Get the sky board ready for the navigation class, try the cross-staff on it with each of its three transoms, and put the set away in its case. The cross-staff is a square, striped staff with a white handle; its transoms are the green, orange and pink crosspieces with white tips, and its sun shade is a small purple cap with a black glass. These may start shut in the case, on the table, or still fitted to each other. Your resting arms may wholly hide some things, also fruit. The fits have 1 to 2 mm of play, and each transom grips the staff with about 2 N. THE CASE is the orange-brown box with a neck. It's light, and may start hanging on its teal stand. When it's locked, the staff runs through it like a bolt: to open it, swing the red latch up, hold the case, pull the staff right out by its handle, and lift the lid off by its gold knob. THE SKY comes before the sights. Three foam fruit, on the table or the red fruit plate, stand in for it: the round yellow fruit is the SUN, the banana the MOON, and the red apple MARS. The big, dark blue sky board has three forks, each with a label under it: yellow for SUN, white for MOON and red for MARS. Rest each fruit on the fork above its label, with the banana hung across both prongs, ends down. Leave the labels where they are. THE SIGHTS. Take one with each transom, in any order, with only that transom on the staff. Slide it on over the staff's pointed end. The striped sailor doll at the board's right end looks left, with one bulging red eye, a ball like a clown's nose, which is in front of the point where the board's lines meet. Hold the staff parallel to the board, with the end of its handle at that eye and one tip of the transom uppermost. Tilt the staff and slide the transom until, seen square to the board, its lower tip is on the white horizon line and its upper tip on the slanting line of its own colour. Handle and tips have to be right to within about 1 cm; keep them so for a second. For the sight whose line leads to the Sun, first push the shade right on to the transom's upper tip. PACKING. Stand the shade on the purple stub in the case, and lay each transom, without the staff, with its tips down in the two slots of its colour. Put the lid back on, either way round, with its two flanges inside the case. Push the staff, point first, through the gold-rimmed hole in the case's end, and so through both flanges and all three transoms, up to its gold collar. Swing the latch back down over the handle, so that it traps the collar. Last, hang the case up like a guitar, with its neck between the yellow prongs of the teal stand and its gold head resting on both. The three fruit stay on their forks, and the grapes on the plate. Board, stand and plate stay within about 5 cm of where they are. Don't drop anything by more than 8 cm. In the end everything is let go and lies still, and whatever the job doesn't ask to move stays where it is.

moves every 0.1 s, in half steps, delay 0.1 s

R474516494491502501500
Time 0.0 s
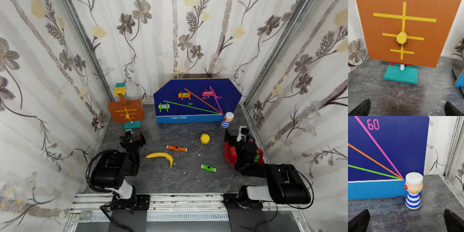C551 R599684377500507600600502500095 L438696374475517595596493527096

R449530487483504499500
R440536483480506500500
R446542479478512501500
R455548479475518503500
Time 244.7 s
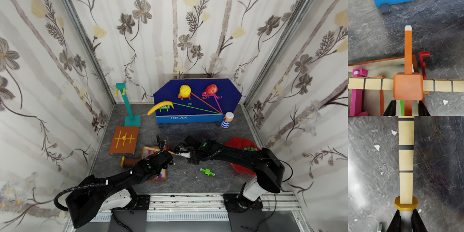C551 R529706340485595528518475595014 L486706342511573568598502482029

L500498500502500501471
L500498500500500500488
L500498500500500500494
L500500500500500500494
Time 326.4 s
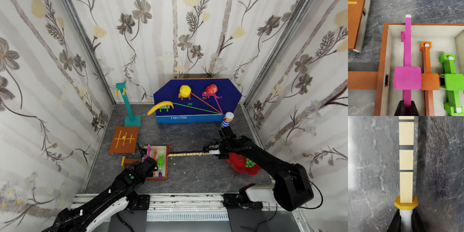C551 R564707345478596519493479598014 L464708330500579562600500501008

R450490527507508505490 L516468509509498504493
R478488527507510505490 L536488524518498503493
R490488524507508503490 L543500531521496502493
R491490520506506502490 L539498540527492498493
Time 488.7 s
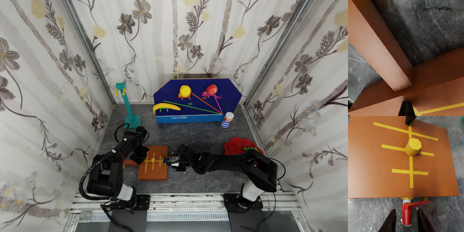C551 R498708332435573523499469595027 L456712335505599490549506587000

R500502500501500498492 L503552499
R500502500501500498492 L503552499
R500502500501500498495 L503552499
L501554498
L501554498
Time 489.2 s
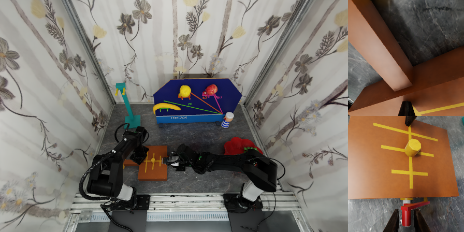C551 R498708332435573523499469595019 L456712335505599490549506587000

L501554498
R503502499501500498493 L503554499
R503502499501500498493 L503552499
L503552499
L501552498
L501552498
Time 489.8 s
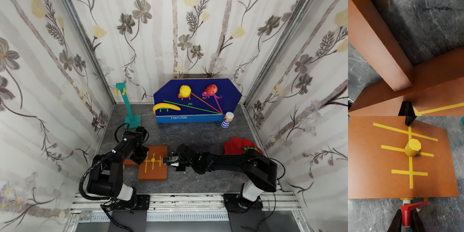C551 R498708332436573523499469595012 L456712335505599490549506587000

L501552498
L503552499
L503552499
L503552499
L501552498
L501552498
R502508494508500501500 L501552498
R503518488517500501500 L503554499
R503528484523500501500 L503554499
R501532481527498503500 L501554498
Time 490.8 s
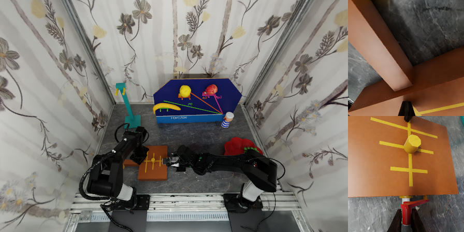C551 R499711331437573527499464593012 L456712335505599490549506587000

R496528488528498505500 L501552498
R493524495526500505500 L501552498
R494514500521500507500 L503552499
R493510501519500506500 L503554499
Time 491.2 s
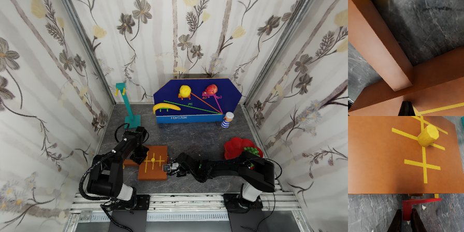C551 R500715329437570534498455589012 L456712335505599490549506587000

R496510500517500507500 L501554498
R495512496517500505500 L501554498
R498516495516500504500 L501554498
R497516497516500504500 L503554499
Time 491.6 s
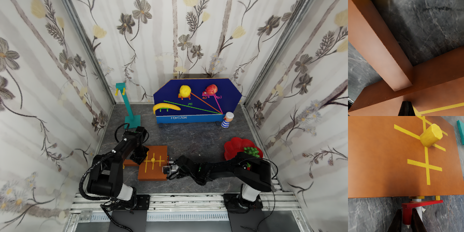C551 R499717329437566540498447585012 L456712335505599490549506587000

R498514495516500504500 L503554499
R500508496511498505500 L503552499
R500502496507498505500 L501552498
R500500496505498504500 L501552498
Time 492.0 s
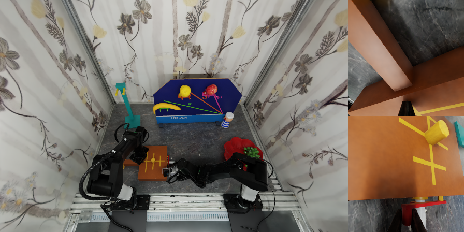C551 R499719329437564543498443582012 L456712335505599490549506587000

R500502496 L501554498
R500502494 L503554499
R502504494 L503554499
R502504494 L503552499
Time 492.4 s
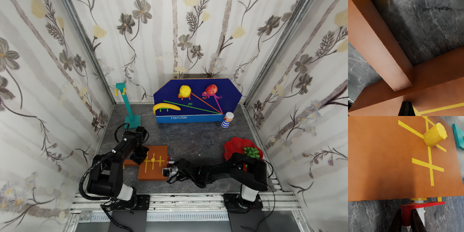C551 R499719329436563543498442582012 L456712335505599490549506587000

R500502496 L501552498
R500502496 L501552498
R500502496 L501552498
R500502496 L503552499
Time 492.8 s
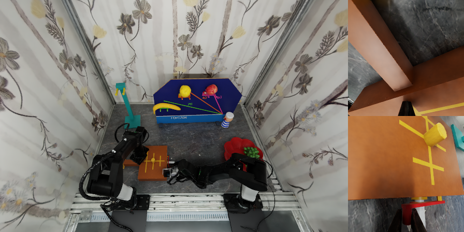C551 R499719329435562544499441581012 L456712335505599490549506587000

R500502496 L503552499
R500502496 L503552499
L501552498
R501504498 L501552498
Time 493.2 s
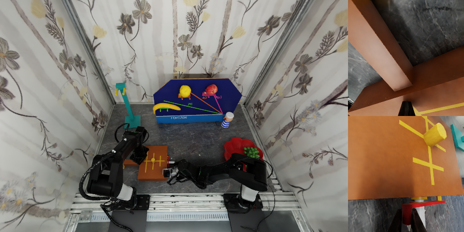C551 R499719329435562545499441581012 L456712335505599490549506587000

R501508498 L501552498
R501510498 L503552499
R501510498 L503554499
R501510498 L503554499
R503510497 L501554498
R503508497 L501554498
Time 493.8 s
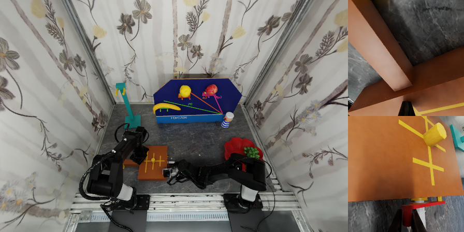C551 R499719330435561545500441581012 L456712335505599490549506587000

R503508497 L501554498
R503508497 L503554499
R503508497 L503552499
R503508497 L501552498
R503508497 L501552498
R503508497 L501552498
R503508497 L503552499
R503508497 L503552499
R503508497 L501552498
R503508497 L501552498
R503506497 L501552498
R503508497 L503552499
R503506497 L503554499
R503506497 L501554498
R503506497 L501552498
R503506497 L501552498
R503506497 L503552499
R503506497 L503552499
R503506497499500497512 L501554498
R503504497499500497512 L501554498
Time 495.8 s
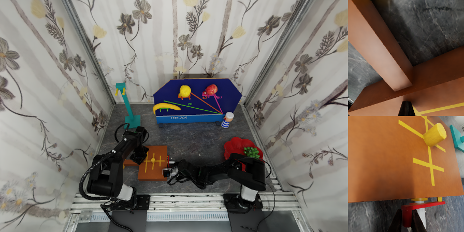C551 R498719329435561545500441581015 L456712335505599490549506587000

R502500501499502497506 L501554498
R502494505 L503554499
R500492504 L503554499
R500492504 L501552498
R516486503 L501552498
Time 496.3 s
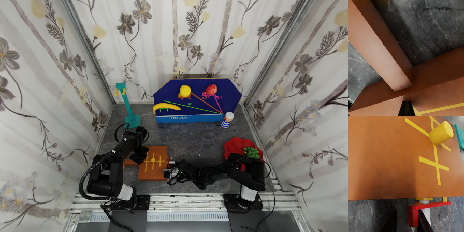C551 R499721329435563543498442582024 L456712335505599490549506587000

R530482502 L501552498
R528484501 L503552499
R527480498 L501554498
R515468500505502509500 L501556498
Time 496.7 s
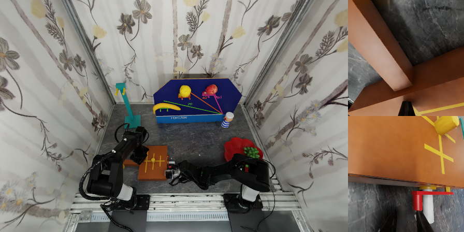C551 R503722327438566542496444582024 L456712335505599490549506587000

R512458503506502511500 L501558498
R507454505507502514500 L501558498
R500452506506502516500 L501558498
R494448508508502516500 L501558498
